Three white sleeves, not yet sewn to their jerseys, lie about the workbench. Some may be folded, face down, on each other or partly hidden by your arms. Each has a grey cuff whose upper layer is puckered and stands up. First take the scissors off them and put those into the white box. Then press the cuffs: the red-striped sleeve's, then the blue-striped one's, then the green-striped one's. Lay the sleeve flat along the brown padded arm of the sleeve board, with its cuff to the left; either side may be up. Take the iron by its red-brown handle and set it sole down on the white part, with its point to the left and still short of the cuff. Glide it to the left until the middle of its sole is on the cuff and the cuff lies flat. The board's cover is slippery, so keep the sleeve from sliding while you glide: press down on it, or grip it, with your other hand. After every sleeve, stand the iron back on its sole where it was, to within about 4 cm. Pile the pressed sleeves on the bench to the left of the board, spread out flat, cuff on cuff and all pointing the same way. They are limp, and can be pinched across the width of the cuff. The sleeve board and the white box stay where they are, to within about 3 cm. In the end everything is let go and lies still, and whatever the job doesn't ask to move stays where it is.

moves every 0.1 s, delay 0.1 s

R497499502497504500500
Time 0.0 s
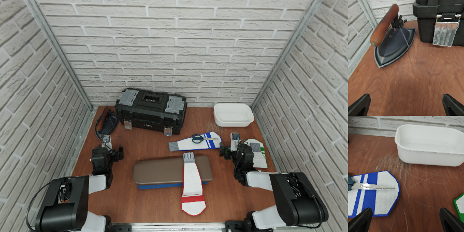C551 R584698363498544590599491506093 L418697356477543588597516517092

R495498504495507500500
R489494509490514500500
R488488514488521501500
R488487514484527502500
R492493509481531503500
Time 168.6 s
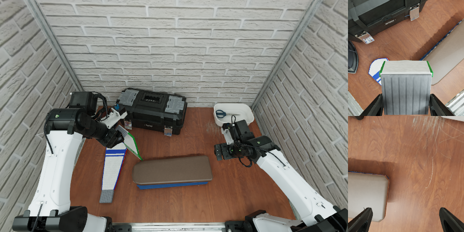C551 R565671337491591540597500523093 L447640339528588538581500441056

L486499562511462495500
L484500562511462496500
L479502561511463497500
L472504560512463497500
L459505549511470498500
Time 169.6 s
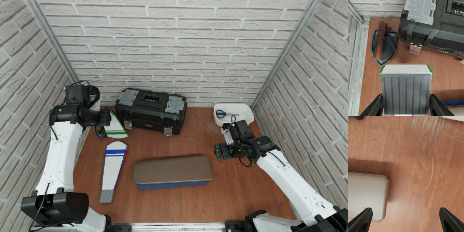C551 R565671337491591540597500523093 L423644361498582558600499504056

L498512490501502500500
L502509485501502500500
L504513482499501500500
L503518482498501501500
L503528477495500501500
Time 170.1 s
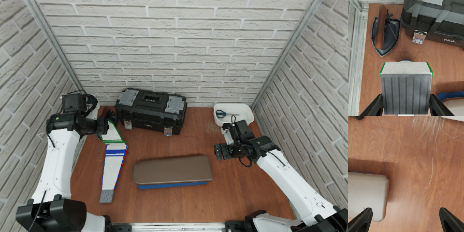C551 R565671337491591540597500523093 L423651352499585552600499504056

L502536473493500501500
L500543464491500501500
L498548458490500501500
L498552452489500501500
L496553451488499502500
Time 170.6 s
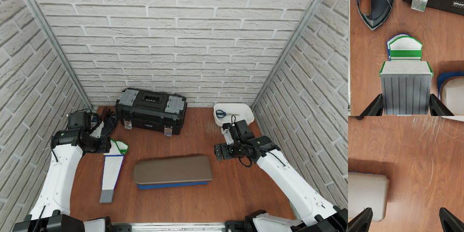C551 R565671337491591540597500523093 L425666336501592539600498503056

L496554450488500502500
L496555450488500502500
L496552454490500502500
L496549457492500502500
L495544464496500502500
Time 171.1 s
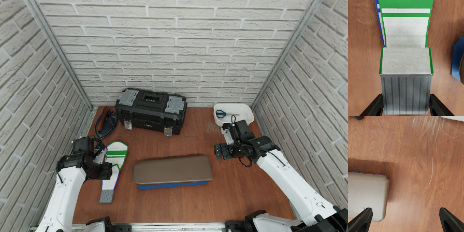C551 R565671337491591540597500523093 L426689311502598519600498503056

L495542467
L495538473500500503500
L496535477
L496530486
L496527491
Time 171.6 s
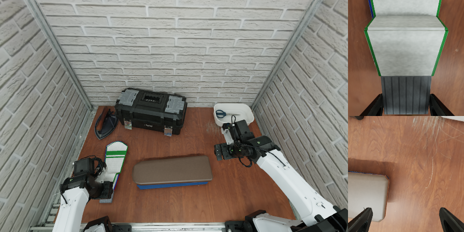C551 R565671337491591540597500523093 L426702297501599516600498503056

L496524496
L496524497
L496518499
L496512501
L496506503
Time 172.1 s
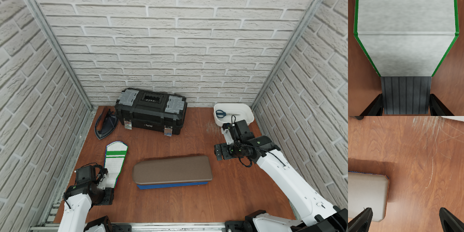C551 R565671337491591540597500523093 L426709295501599516600499503056

L497506503
L497506501
L498506501
L498505500
L498504500
